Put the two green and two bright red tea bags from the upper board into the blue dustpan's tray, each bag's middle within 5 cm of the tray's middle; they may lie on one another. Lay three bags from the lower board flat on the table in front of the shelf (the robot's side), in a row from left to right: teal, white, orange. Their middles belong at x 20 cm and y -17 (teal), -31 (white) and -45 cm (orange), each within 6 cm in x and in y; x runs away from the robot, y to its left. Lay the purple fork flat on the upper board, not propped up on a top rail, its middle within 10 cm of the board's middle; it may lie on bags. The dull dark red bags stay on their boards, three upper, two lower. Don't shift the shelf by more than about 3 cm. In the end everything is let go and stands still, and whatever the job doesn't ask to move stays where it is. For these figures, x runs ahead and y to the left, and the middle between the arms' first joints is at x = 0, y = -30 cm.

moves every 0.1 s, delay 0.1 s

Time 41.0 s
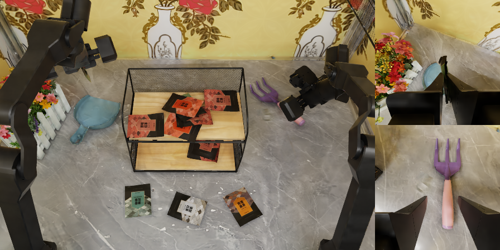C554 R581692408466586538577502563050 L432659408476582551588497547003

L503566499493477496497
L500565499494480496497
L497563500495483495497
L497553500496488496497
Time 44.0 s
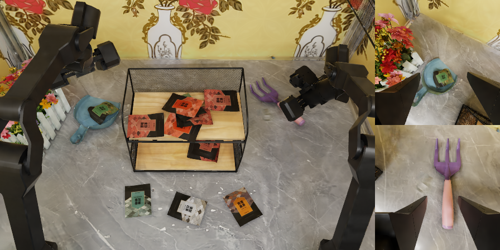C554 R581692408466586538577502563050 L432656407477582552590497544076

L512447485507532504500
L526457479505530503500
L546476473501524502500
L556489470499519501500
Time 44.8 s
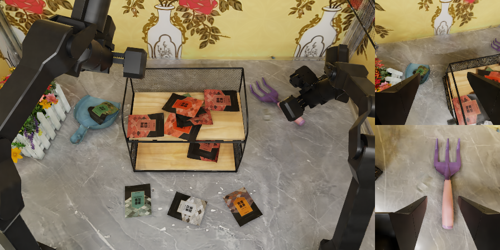C554 R581692408466586538577502563050 L463635387513578561598500479076

L561502469498514500500
L561502469498514500500
L552517479497510501500
L543531487498507501500
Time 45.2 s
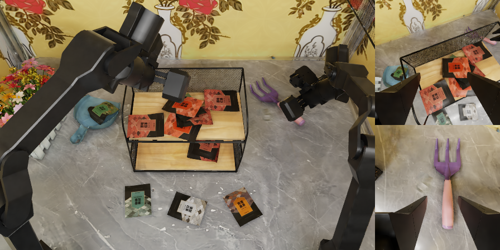C554 R581692408466586538577502563050 L488636375524580555592500460076

L526534495498502501500
L516526499
L505512501
L502504500
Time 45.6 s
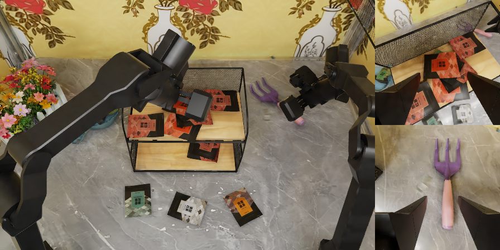C554 R581692408466586538577502563050 L498648373525582552590500457076

hold
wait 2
L501506506497499498500
L503513512494498497500
L506521518492496495500
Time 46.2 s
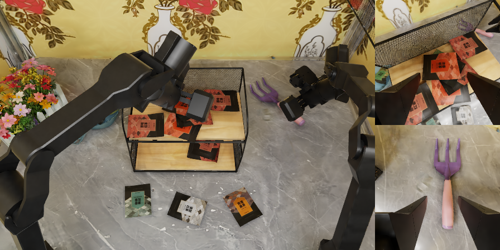C554 R581692408466586538577502563050 L498650375526583550591496459076

L508526521490496494500
L506522516492497495500
L503517509495498497500
L501514502
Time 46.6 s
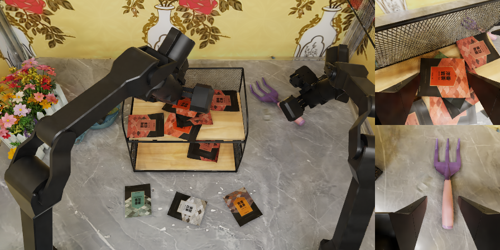C554 R581692408466586538577502563050 L500659381528586543592487464076

L500514500
L500514499
L500512498
L500510498
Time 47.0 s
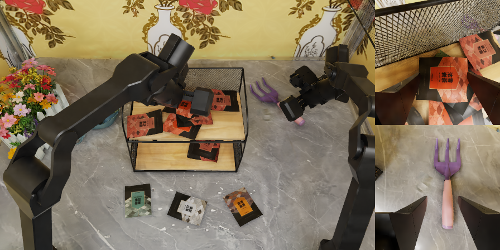C554 R581692408466586538577502563050 L500662382530585544592486464076

L499508499
L499509498499500502483
L499510498499500502483
L499510497498500501479
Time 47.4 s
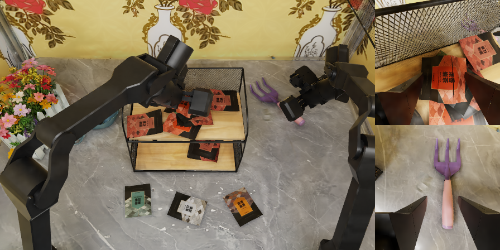C554 R581692408466586538577502563050 L500662382530584545592486464060

L498512497497500501491
L498511497497500502460
L499509497498500502460
L499509497498500502468
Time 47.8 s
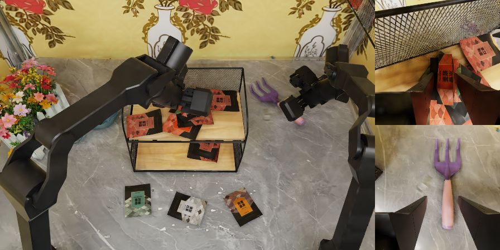C554 R581692408466586538577502563050 L500662382531583546592486465032

L500510497497501501471
L500511497497501501471
L499510497497501502471
L500504499498500502490
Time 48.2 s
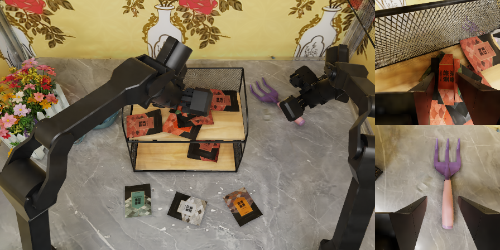C554 R581692408466586538577502563050 L500662382531583546592485465030

L501497501
L501489501
L501481500
L500480500
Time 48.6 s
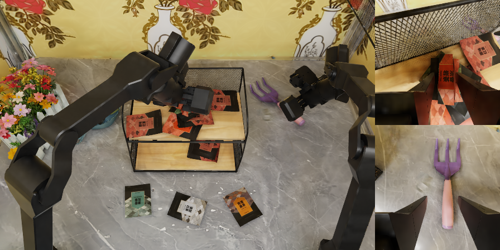C554 R581692408466586538577502563050 L500659382528586543593487465030

L501482500
L500490500
L500496500
hold
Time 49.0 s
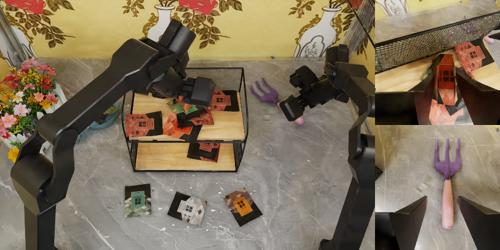C554 R581692408466586538577502563050 L500654382528586543593487465030

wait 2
L498492498501499501490
L494483497503498501490
L489467494507495502490
L484455492511493504490
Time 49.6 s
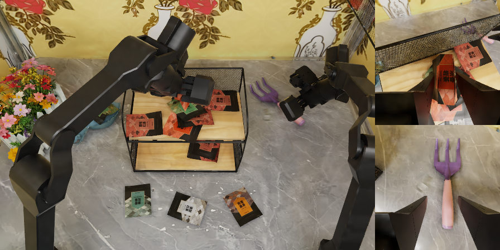C554 R581692408466586538577502563050 L499650381527585545593489466030

L470452496512490504490
L457456502511488504490
L445475513506487502490
L440490520503488501490
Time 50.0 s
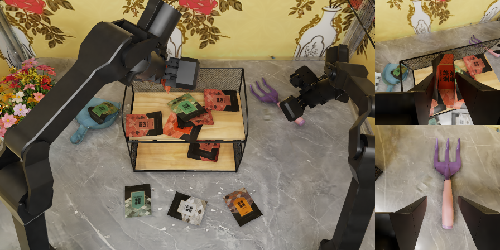C554 R581692408466586538577502563050 L483631382513577562598499481030

L437500524501489500490
L439501524501490500490
L439501524501490500490
L439502524501489500490
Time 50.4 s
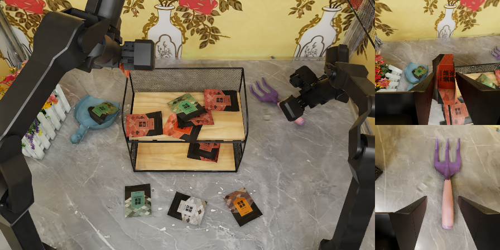C554 R581692408466586538577502563050 L461631391505577564600499494030

L441507525502488500490
L442513525502488500490
L456531523497481499490
L468546520493475497490
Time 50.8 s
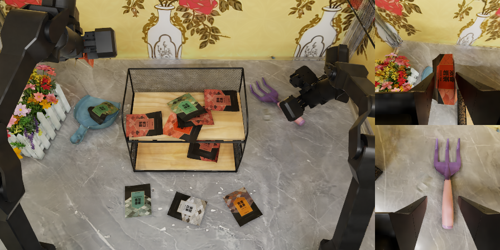C554 R581692408466586538577502563050 L437635401493575565599499512030

L487559514491472496490
L497563510491473496490
L501565506491473496490
L499565504492472495490
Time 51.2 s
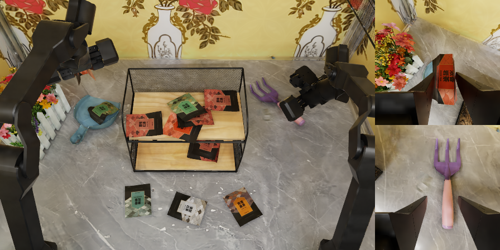C554 R581692408466586538577502563050 L432659407476583550588497548030

L494564499492472494490
L491563496493472493490
L491552496495478495490
L494543496496484496490
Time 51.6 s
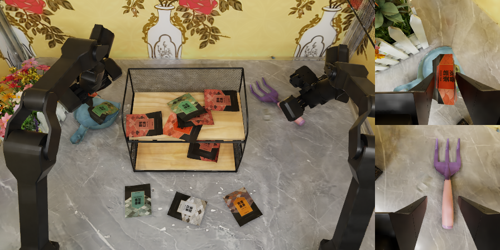C554 R581692408466586538577502563050 L429687406467590527560498580030

L497531498498492498490
L500524499
L500513500500500500540
L500505500499501500540
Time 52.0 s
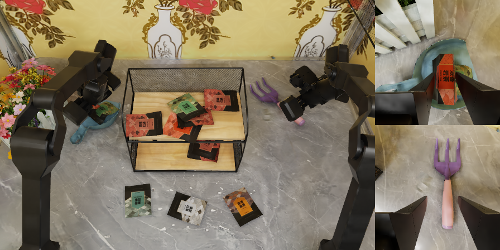C554 R581692408466586538577502563050 L429696405467591523554498584033

L500500500500500500540
L500500500500500500522
hold
hold
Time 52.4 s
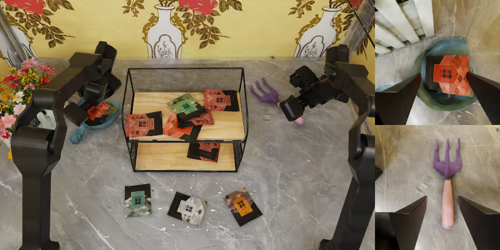C554 R581692408466586538577502563050 L429696405467591523555499583074

hold
hold
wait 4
L500490500
L500480500
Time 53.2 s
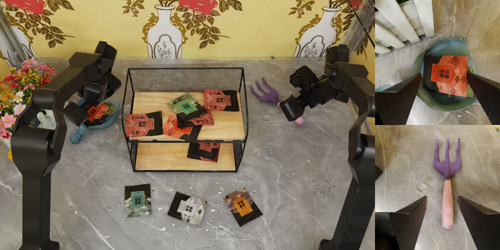C554 R581692408466586538577502563050 L429696406467591523555499583074

L501463501501505501500
L503451502503510502500
L507442504506521506500
L510440505508529508500
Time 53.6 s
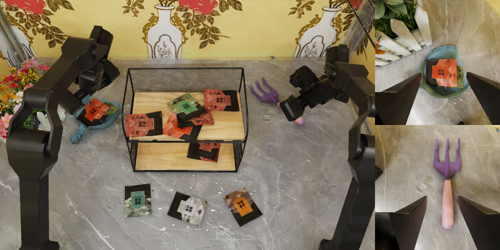C554 R581692408466586538577502563050 L430678406468589531566497575074

L506438502508533508500
L500435498509534506500
L498436494509534504500
L501439491510534504500
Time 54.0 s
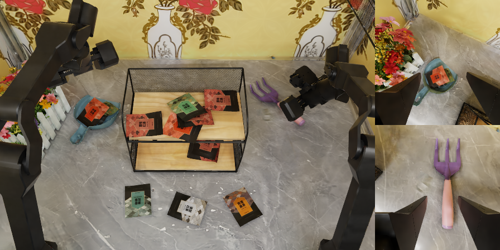C554 R581692408466586538578502563050 L431652406481581555594497535074

L517451484508533503500
L532462479507533502500
L550480474504530500500
L559493472503526500500
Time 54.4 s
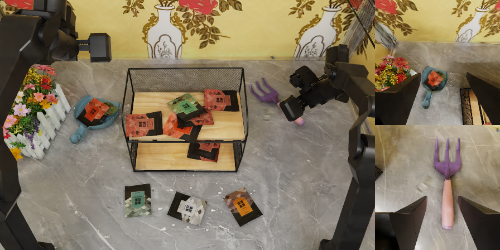C554 R581692408466586538578502563050 L440636399504575566600498496074

L563501471502523500500
L563502471502523500500
L563501471502523499500
L563501471502523499500
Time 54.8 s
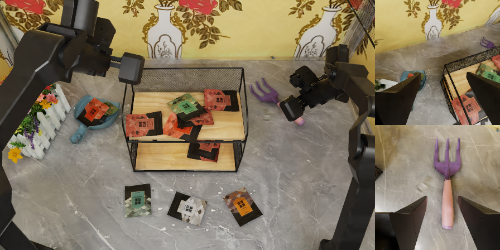C554 R581692408466586538578502563050 L465636388526573563593498464074

L563504471502523500500
L563505472503524500500
L553520481501515499500
L543533490499506498500
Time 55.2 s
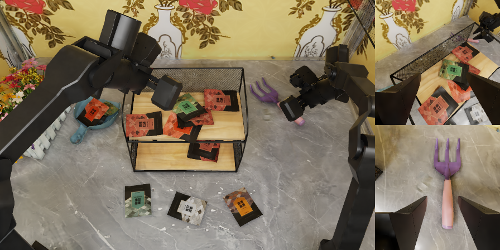C554 R581692408466586538578502563050 L490637376546571554577499436074

L528534498498501498500
L518524500
L507511501
L502504500
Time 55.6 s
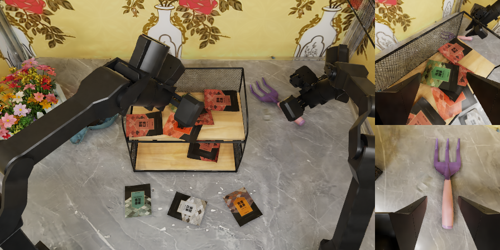C554 R581692408466586538578502563050 L501649375549571551575496434074

hold
hold
hold
hold
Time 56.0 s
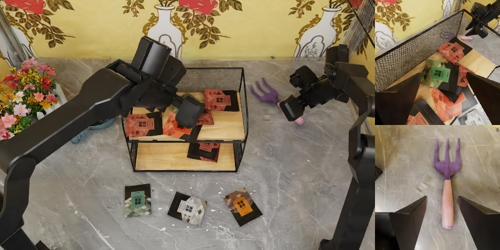C554 R581692408466586538578502563050 L500649375549571551575496434074

L502507503499502500500
L505513506499503499500
L507522510499505499500
L508526513499506500500
L507522509500505500500
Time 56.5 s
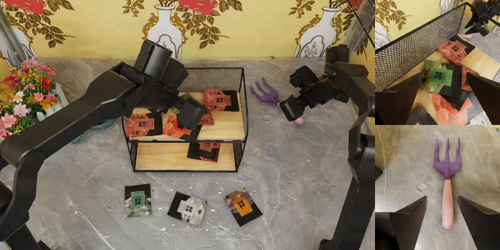C554 R581692408466586538578502563050 L503657379552571547571495430074

L503517505
L501513501
L500512500
L500512498
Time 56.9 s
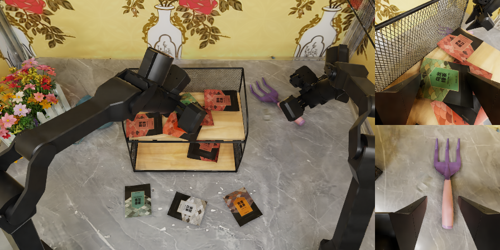C554 R581692408466586538578502563050 L503662380554570547570495429074

L498512499
L498510499
L499509498
L499509498498501501484
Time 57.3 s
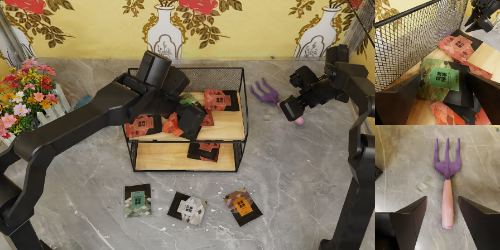C554 R581692408466586538578502563050 L504662380555568549569495428074

L498510498498501501484
L498510498498500502478
L497511498498499502492
L498510498498500502460
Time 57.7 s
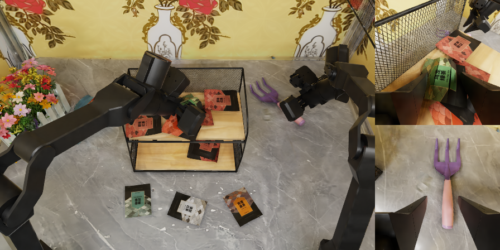C554 R581692408466586538578502563050 L504662380557567548568494427047

L496510499498500502460
L497509499498500502466
L498510499498499502468
L498510499498499502468
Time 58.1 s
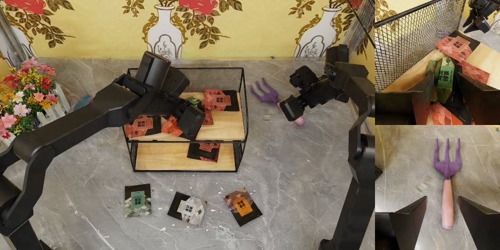C554 R581692408466586538578502563050 L504662380557567548568495427033

L498510498498500502468
L499504500497500502490
L500498501497499502490
L501488501
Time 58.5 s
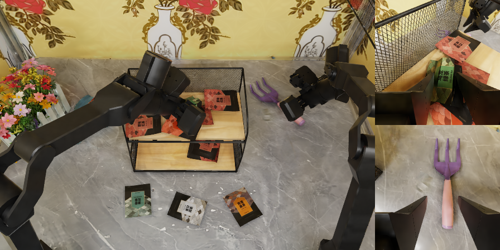C554 R581692408466586538578502563050 L504662380556568547568494427033

L500482501
L500480501
L500481501
L500490500
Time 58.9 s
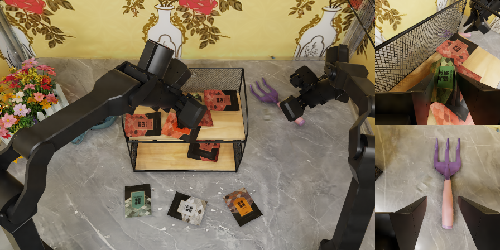C554 R581692408466586538578502563050 L504655380554571546569494428032

L500497500
hold
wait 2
L497492499500496501490
L494484499499490502490
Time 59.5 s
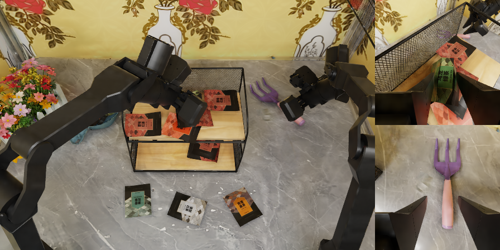C554 R581692408466586538578502563050 L504654380553571546570494429032

L490469497497480503490
L486459495496473504490
L478457497496468505490
L473460500496466505490
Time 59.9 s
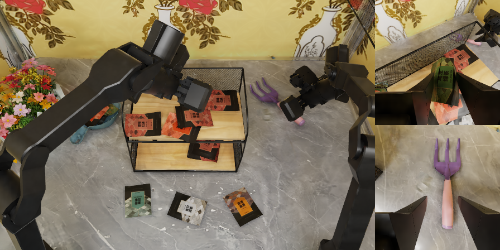C554 R581692408466586538578502563050 L499639379531576557590497456032

L457471509498474503490
L443481516500483501490
L435493523501489500490
L436499524501489500490
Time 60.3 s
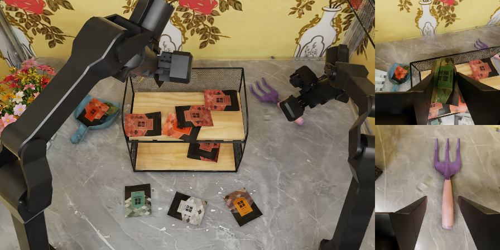C554 R581692408466586538578502563050 L478631385510578562599499485032

L436502524501489500490
L437502525502489500490
L436501525502489500490
L436503525502489500490
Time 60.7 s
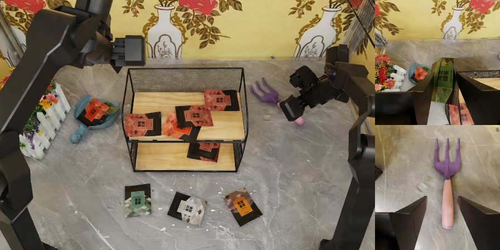C554 R581692408466586538578502563050 L455632394502576565600499499032

L445518524499485499490
L453533523497480498490
L474552519493475497490
L488563514491471496490
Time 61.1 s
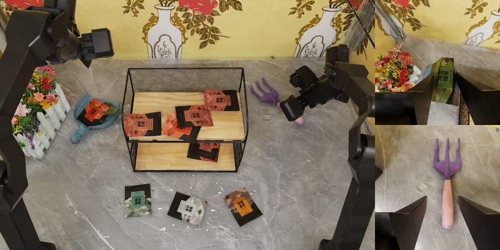C554 R581692408466586538578502563050 L434641404488578561597498523032

L499568509491471496490
L500569507491471496490
L496568503491471495490
L493566499492471493490
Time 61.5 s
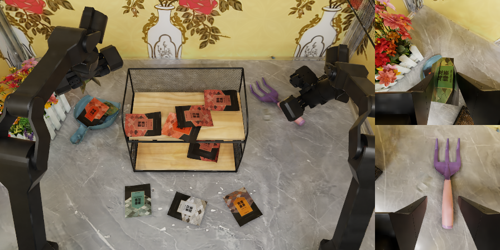C554 R581692408466586538578502563050 L433668407471586542580498559032

L492556497495477494490
L493545497496483496490
L496534498498491498490
L499527499500496499490
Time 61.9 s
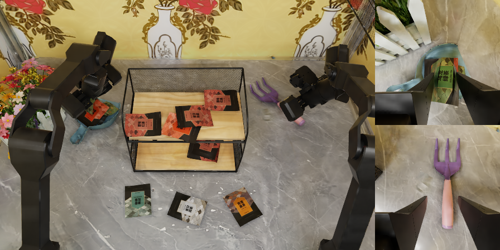C554 R581692408466586538578502563050 L429691406466591525558499582032

L501514500500500499540
L501504500500501500540
L500499501500500500540
L500500500500500500521
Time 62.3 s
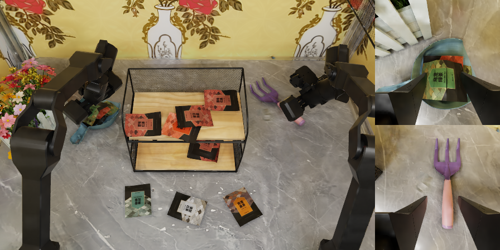C554 R581692408466586538578502563050 L429695406467591525558499581075

hold
hold
hold
hold
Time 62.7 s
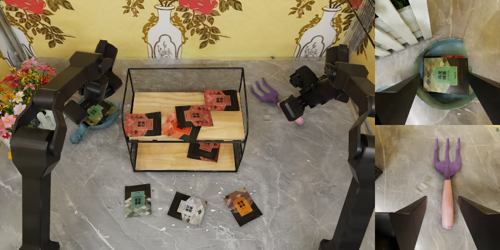C554 R581692408466586538578502563050 L429695406467591525558499581076

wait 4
L500490500
L500480500
L502461502502505501500
L505448503503511503500
L508439504506522505500
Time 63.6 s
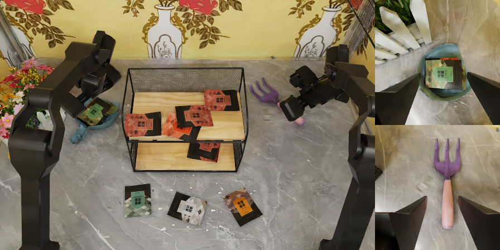C554 R581692408466586538578502563050 L430684406467590527561498579076

L509436503508530507500
L502433499509530507500
L497432495509526506500
L501434487510526505494
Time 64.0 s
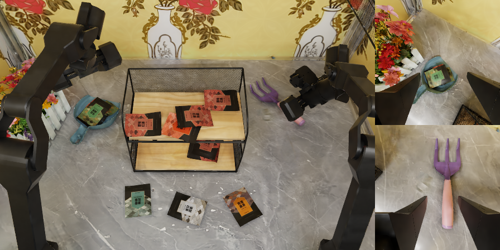C554 R581692408466586538578502563050 L431655407476583551589498546076

L509436481510528505494
L530457470506524503500
L545477462502518501500
L555493457499515500500
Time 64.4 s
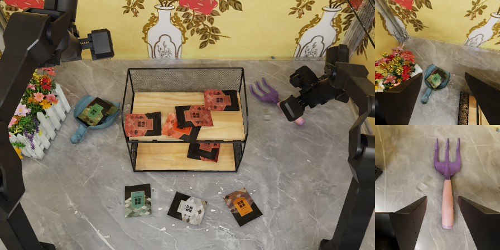C554 R581692408466586538578502563050 L442636395492576564599498515069

L554499457499514500500
L554502457500513500500
L555502457500513500500
L555501458500513500500
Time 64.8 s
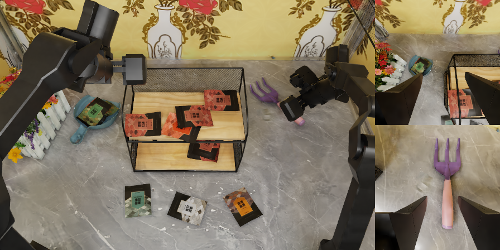C554 R581692408466586538578502563050 L462635380503577564600498498069

L555501458500513500500
L556503458499514500500
L556505458499514500500
L545521471500509500500
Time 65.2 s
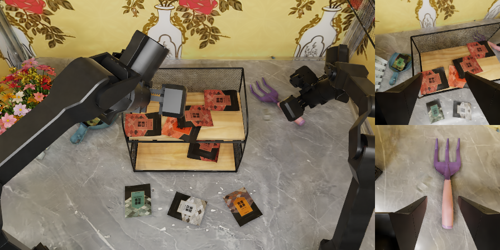C554 R581692408466586538578502563050 L487636361517577561597498476069

L536538484500504501500
L522538495
L514528498
L505513501
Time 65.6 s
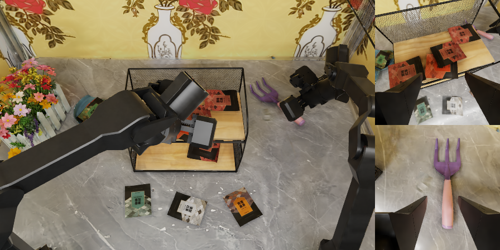C554 R581692408466586538578502563050 L498649356518577561596499473069

L501504501
hold
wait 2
L501508506500502500500
L502517513
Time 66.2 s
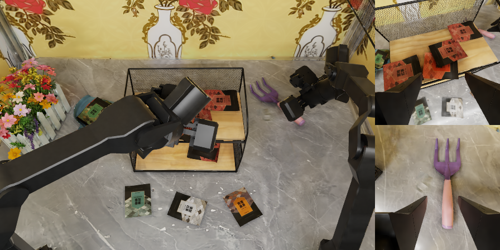C554 R581692408466586538578502563050 L498651357518577561596499473069

L503524517500504500500
L503526517500504500500
L501522510
L500516504
